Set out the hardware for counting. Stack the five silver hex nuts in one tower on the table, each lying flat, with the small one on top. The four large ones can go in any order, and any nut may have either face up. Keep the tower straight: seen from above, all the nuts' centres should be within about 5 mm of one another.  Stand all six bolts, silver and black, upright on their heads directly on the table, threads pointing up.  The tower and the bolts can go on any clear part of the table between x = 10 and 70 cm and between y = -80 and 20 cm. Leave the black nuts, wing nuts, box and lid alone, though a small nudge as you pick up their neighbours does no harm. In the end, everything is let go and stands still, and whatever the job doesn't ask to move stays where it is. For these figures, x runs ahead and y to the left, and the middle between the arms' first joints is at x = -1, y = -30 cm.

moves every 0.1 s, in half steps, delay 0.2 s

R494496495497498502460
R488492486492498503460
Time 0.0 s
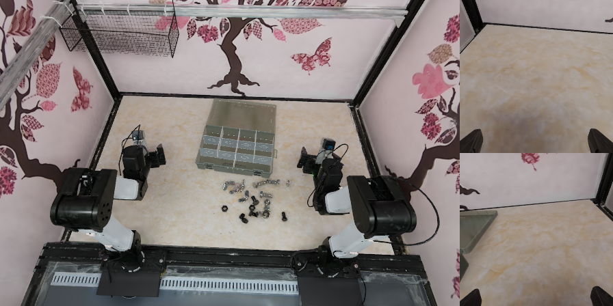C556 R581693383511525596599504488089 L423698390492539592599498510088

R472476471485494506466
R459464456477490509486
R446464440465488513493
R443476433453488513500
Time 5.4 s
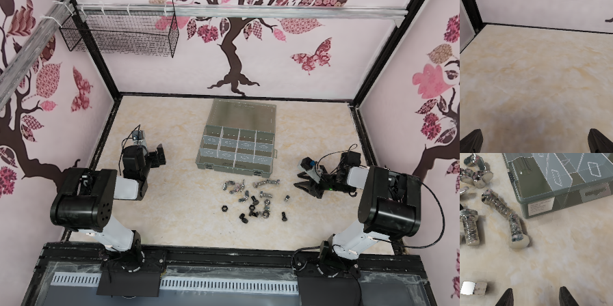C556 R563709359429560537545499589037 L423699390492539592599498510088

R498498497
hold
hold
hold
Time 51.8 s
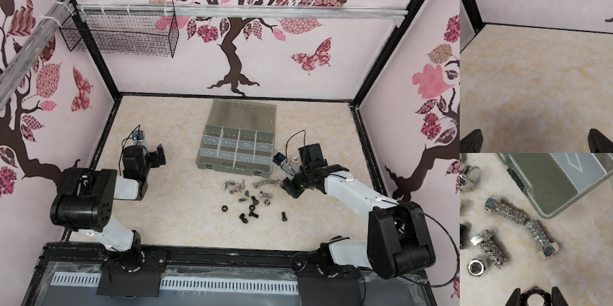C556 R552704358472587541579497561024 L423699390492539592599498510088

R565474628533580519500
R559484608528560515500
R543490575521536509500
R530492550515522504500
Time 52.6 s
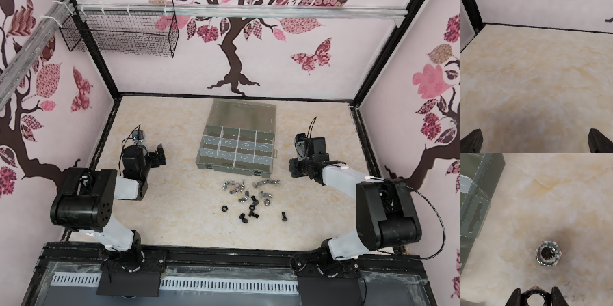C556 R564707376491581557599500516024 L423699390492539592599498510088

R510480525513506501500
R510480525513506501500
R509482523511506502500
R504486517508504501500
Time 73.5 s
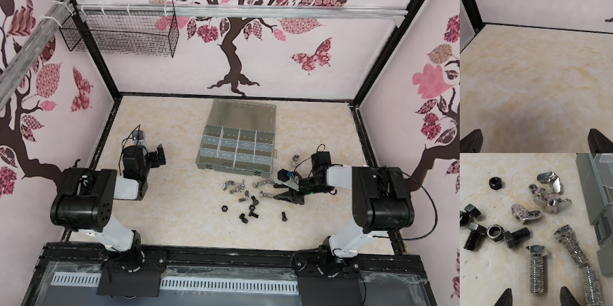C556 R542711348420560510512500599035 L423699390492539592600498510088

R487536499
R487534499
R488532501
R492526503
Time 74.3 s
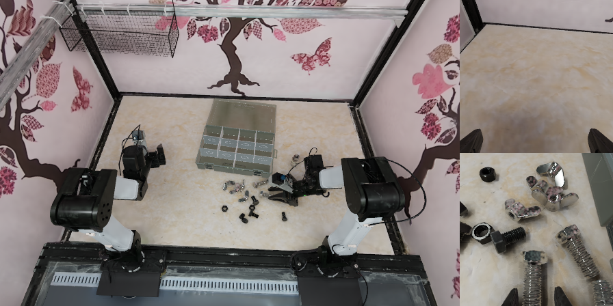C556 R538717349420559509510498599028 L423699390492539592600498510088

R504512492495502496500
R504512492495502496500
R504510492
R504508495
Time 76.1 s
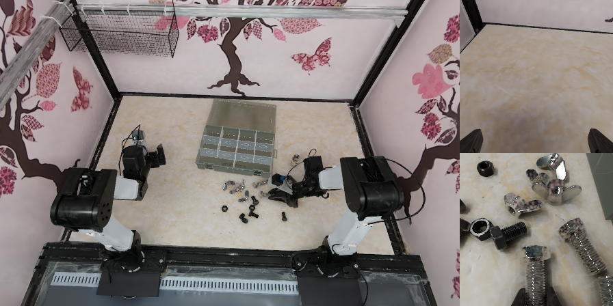C556 R539719348421560509512500599016 L423699390492539592600498510088

R503490498498500501505
R509480496
R523462481480506499500
R533444467464512498500
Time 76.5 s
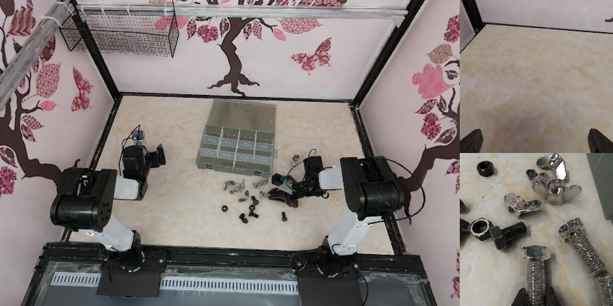C556 R539719348421560509512501599016 L423699390492539592600498510088

R543434477445530495500
R545436483427546493500
R544452486404566489500
R544462486390580487500
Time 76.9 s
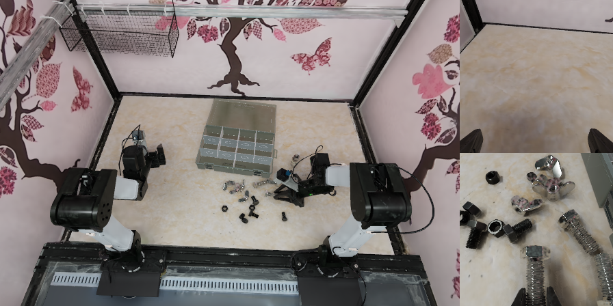C556 R544711346423563506524521595016 L423699390492539592600498510088

R544470486385588486500
R545470488385592483500
R546474489386594480500
R546476489385596479500
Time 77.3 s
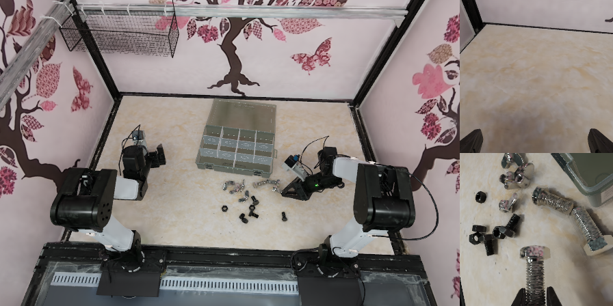C556 R551708347429570501558559556016 L423699390492539592600498510088

R545482488385598479500
R546486485383598477500
R547486484386598473500
R548482485389598471500
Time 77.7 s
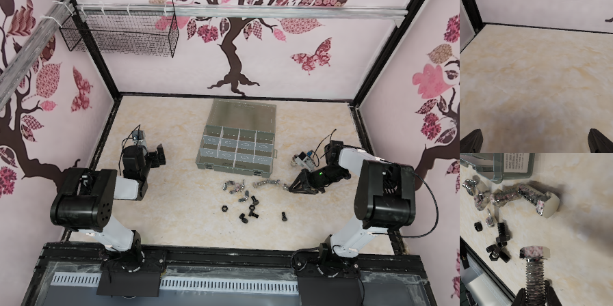C556 R558705347435576494576564489016 L423699390492539592600498510088

R552484488395598469500
R556488490398598469500
R559500493413588473500
R560510499427580476500
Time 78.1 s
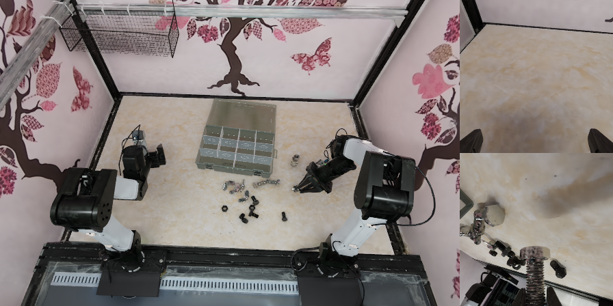C556 R565704348440579485562534429016 L423699390492539592600498510088

R549522497449556482500
R536528499465538488500
R521528495481518494500
R512524496490508497500
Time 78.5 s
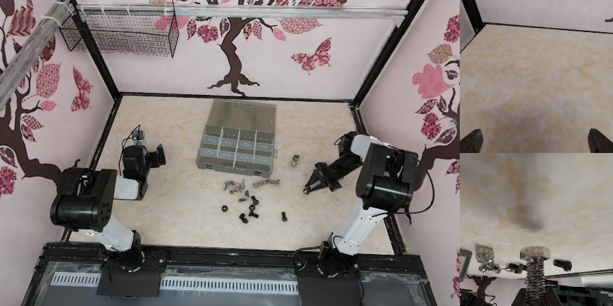C556 R573708349442579482536505407016 L423699390492539592600498510088

R507514493493502497500
R504510488492500499500
R504504485492500499500
R504502485493500500500
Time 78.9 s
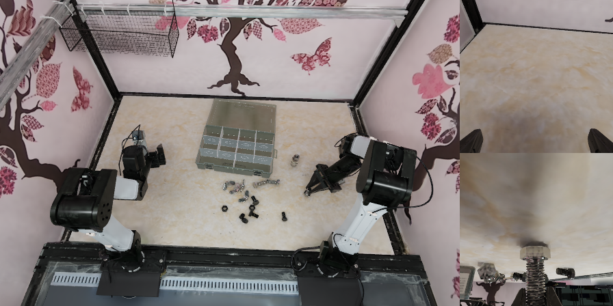C556 R574711350442580482533503406016 L423699390492539592600498510088

R504502485493500500500
R504502485493500500500
R504502485493500500500
R502502486493500500500
R502502486493500500500
R502502489
R501502492
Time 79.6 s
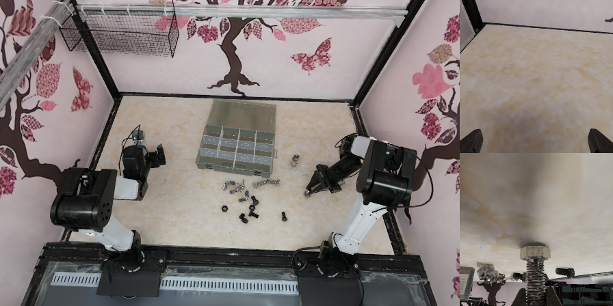C556 R574711349441579482532502405016 L423699390492539592600498510088

R501502494
hold
hold
hold
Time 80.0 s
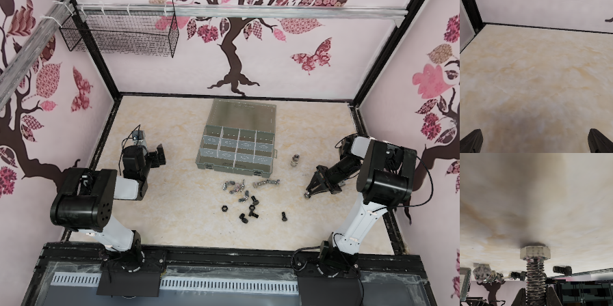C556 R574711348441578480532500405016 L423699390492539592600498510088

hold
R501498502502498499523
R501496502502498499523
R500472500500500500514
R496450498500500503500
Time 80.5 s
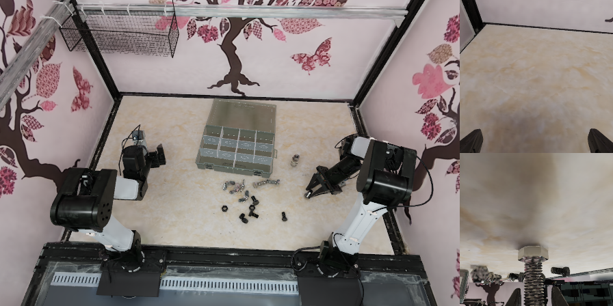C556 R574712347443579479533498405037 L423699390492539592600498510088

R496422498506490501500
R498400501513480498500
R500408514536454492500
R497428520551430486500
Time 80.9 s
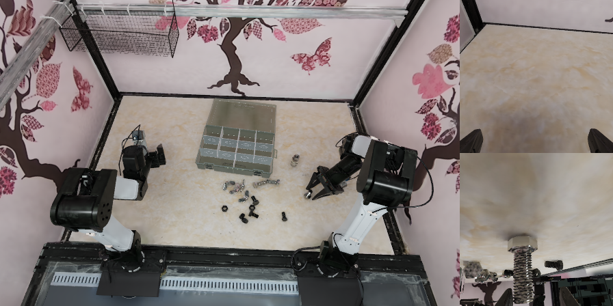C556 R575706346444579476535496406037 L423699390492539592600498510088

R488456521563402482500
R487472526571386479500
R485478535576378476500
R486482539576374476500
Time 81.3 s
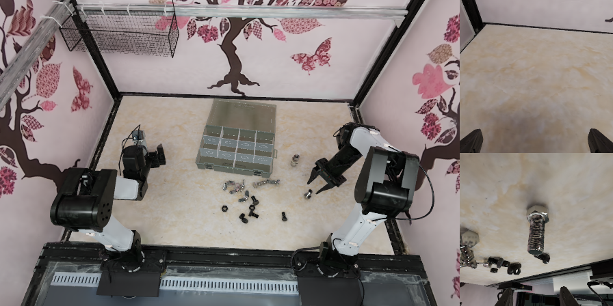C556 R573699347460588475570511430037 L423699390492539592600498510088

R483486542573372475500
R481486545572372474500
R472488551571370472500
R464486557571368469500
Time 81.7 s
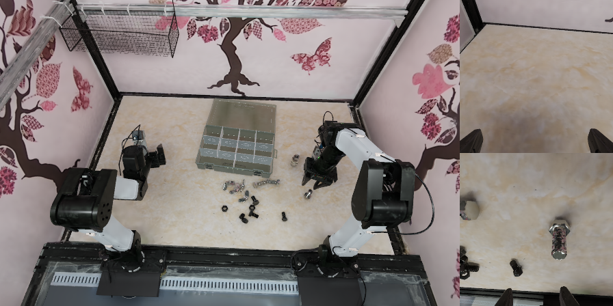C556 R569699349484598486598515490037 L423699390492539592600498510088

R453486562570366468500
R444486566572368467500
R438482568571372465500
R434478569571378465500
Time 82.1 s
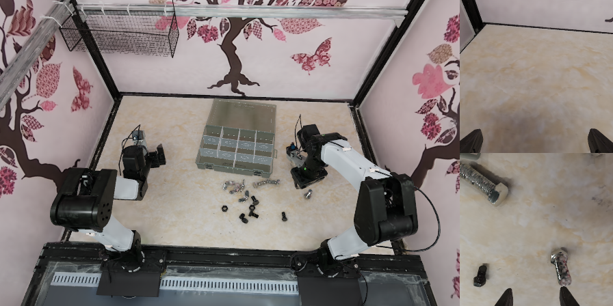C556 R562701351502600507582494557037 L423699390492539592600498510088

R422482567565392471500
R411488565560404477500
R409502559546428489500
R412514555535446497500
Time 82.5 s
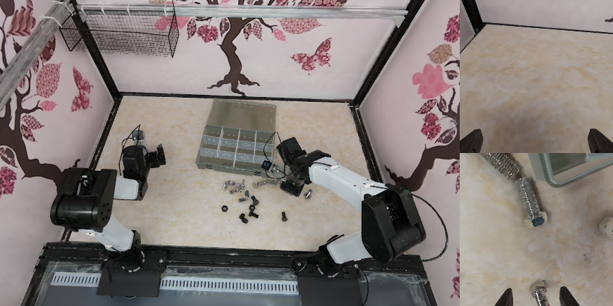C556 R553705353508595531534468589037 L423699390492539592600498510088

R433516544521470502500
R453516531512482504500
R467496526513492508500
R473486524512494511500
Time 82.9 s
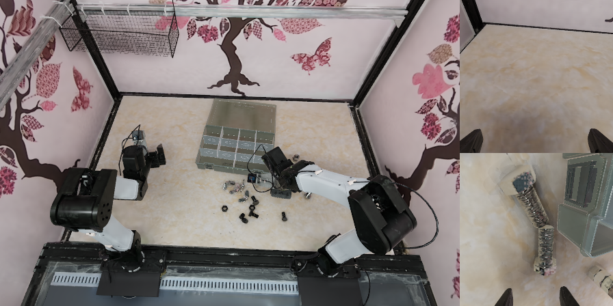C556 R545711356506592538512462592037 L423699390492539592600498510088

R475482523512496511500
R475482520511496509500
R475482520510496510500
R477482519510496510500
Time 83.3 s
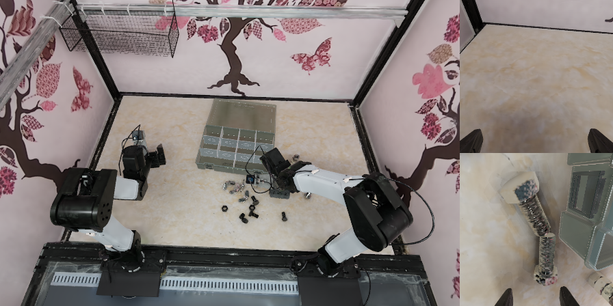C556 R545712356505592539511461591037 L423699390492539592600498510088

R478484518510496510500
R480484514507498510500
R484488509505498507500
R489490505
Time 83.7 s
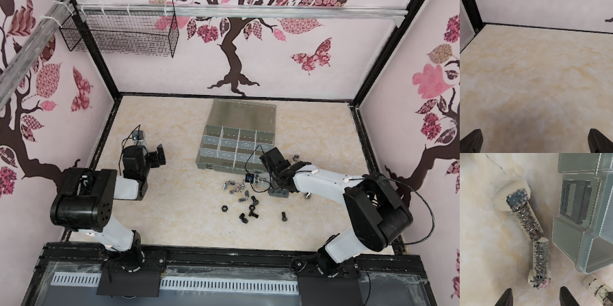C556 R543711358503591542511458590037 L423699390492539592600498510088

R493490505
R496490505
R496490505
R498492504
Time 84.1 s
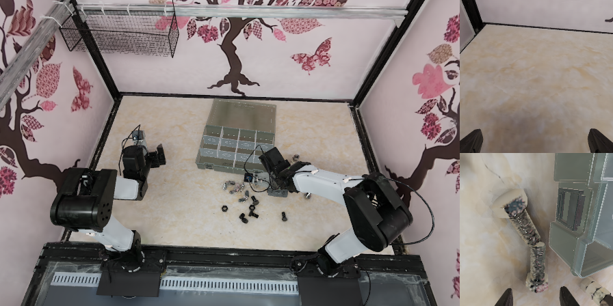C556 R542710358502591542511458590037 L423699390492539592600498510088

hold
hold
R503502498
R503502498
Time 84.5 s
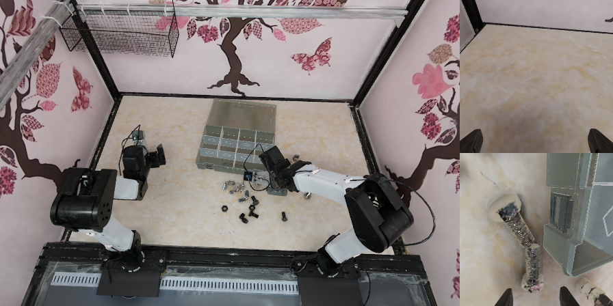C556 R542709359501590543511457590037 L423699390492539592600498510088

R503502498
hold
R503502498
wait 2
R500506500500502500495
R498510501500502500495
R499518506500504500490
R499528508500504500490
R499538513500504500492
R502546513
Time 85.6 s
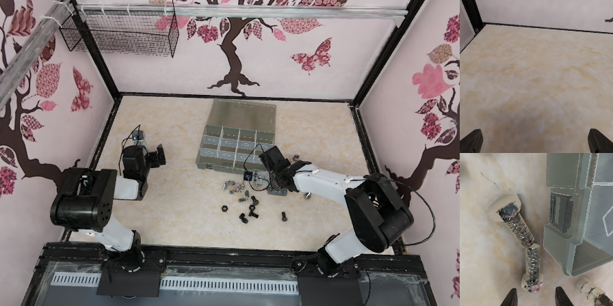C556 R541710360501590544511456589025 L423699390492539592600498510088

R502544510
R506540508
R505534507
R505534504
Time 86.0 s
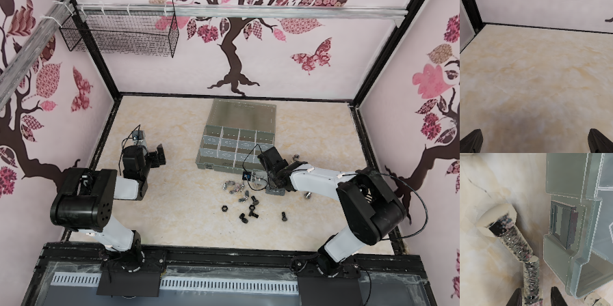C556 R541714362501590544512456589023 L423699390492539592600498510088

R506532501
R506532498
R507526495
R507524495
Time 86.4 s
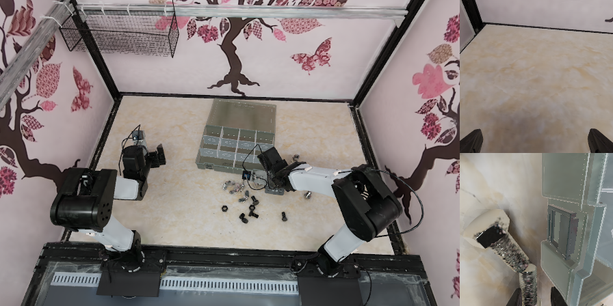C556 R541715363501589545513455589023 L423699390492539592600498510088

R507522495
R507522495
R507518495
R503512498
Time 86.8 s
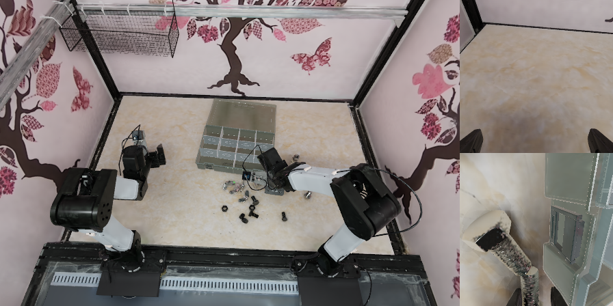C556 R541717363501590544513456589023 L423699390492539592600498510088

R502504499
hold
hold
hold
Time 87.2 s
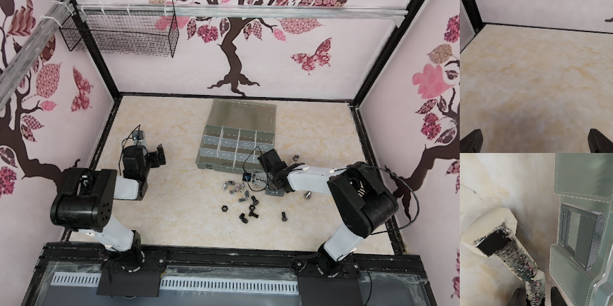C556 R541718363501590544513456589023 L423699390492539592600498510088

R502502499499500498495
R502502499499500498495
R502500499499500498490
R502500499499500498491
R502500499499500498492
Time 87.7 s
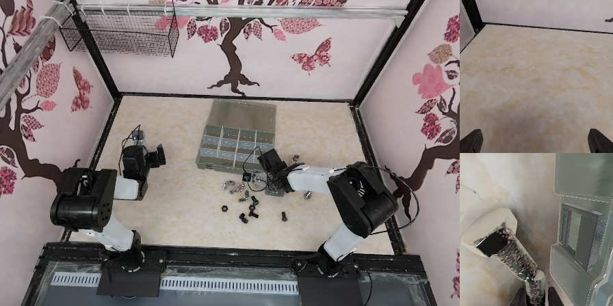C556 R541718363501590544513456589016 L423699390492539592600498510088

R502500499499500498495
R500500500498500501495
R499490496497500500505
R500482493
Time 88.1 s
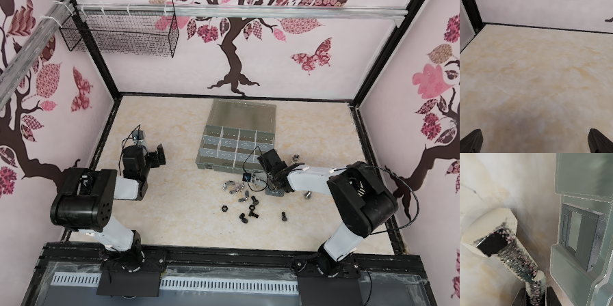C556 R541718362502590544513456589015 L423699390492539592600498510088

R504458478494502499500
R506438464493502497500
R497406475498510514500
R480386492506516533500
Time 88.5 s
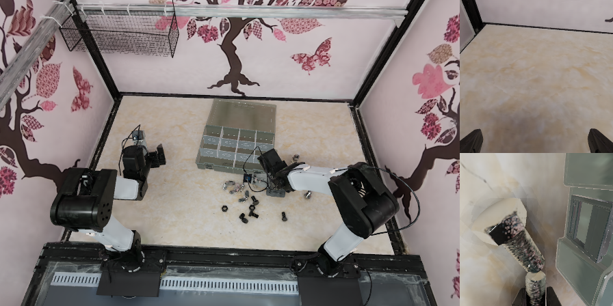C556 R544716359504592539512461591015 L423699390492539592600498510088

R477378523515532563500
R482376544521542585500
R498372567528548602500
R499364579537546611500
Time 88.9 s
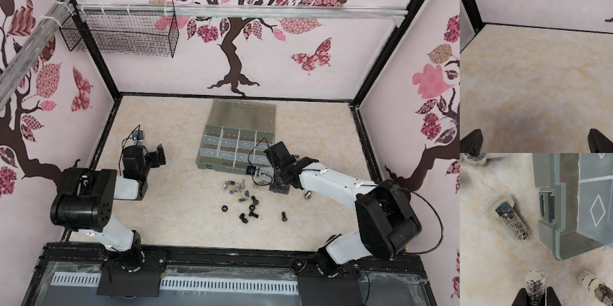C556 R543700360490589544531461587015 L423699390492539592600498510088

R505368587547536611500
R511366595556528607500
R525378605564518597500
R536382610571510590500
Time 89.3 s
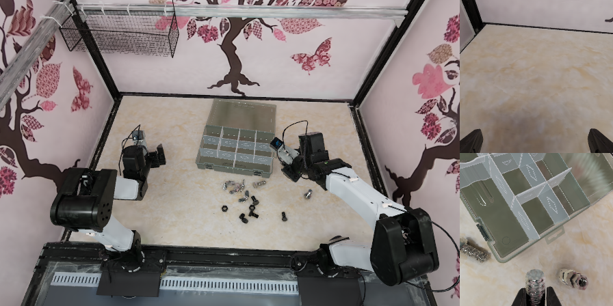C556 R551688371466570563570474566015 L423699390492539592600498510088

R544404611571502577500
R550422606569494566500
R554450601560490551500
R558466596555490537500
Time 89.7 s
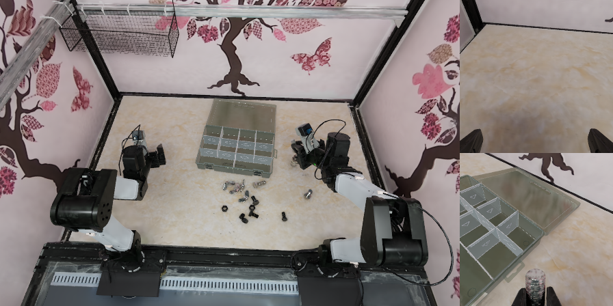C556 R562686387455541580585493552015 L423699390492539592600498510088

R553496592547494521500
R552516595540498511500
R546530583532500504500
R541542572527502500500
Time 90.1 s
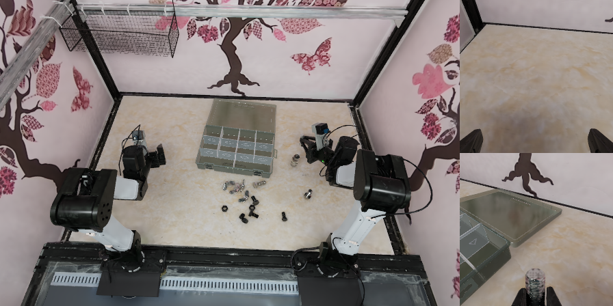C556 R574699401452526584587503549015 L423699390492539592600498510088

R526530550524500500500
R515522536522500499500
R503500522519498499500
R500498514514498500500
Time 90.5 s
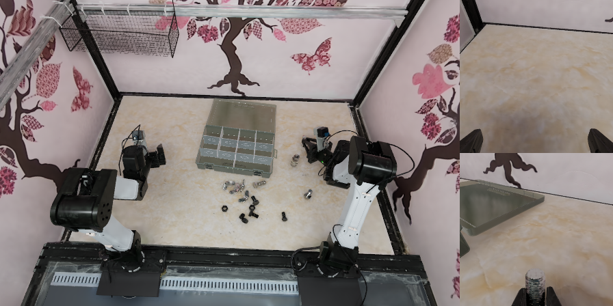C556 R580712409454523585588503547015 L423699390492539592600498510088

R500502507508500501500
R501506504504500502500
R500506503
R501506502
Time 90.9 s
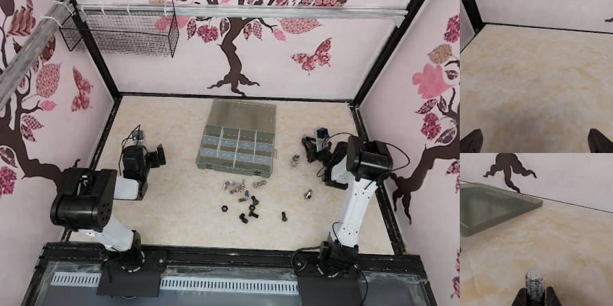C556 R580712410453519586588499548015 L423699390492539592600498510088

R501506502
R501506502
R501506502
R500506500
R500506500
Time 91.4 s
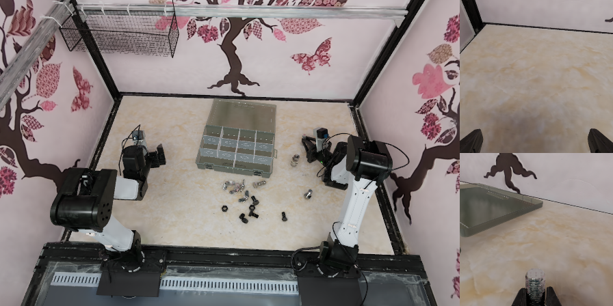C556 R580712410453518586588499548015 L423699390492539592600498510088

R500504500
R500504500
R500504500
R500504500
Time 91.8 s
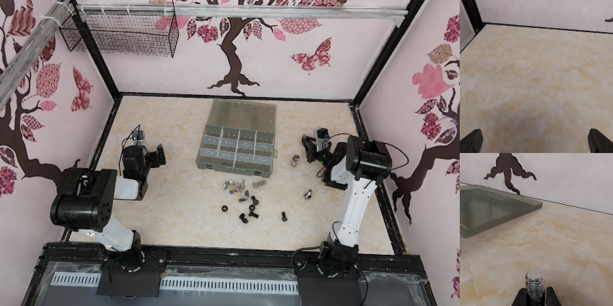C556 R580712411453518586588499548015 L423699390492539592600498510088

R500504500
R500504500
R499502498497500500523
R499498498497500500523
R499478498497500500514
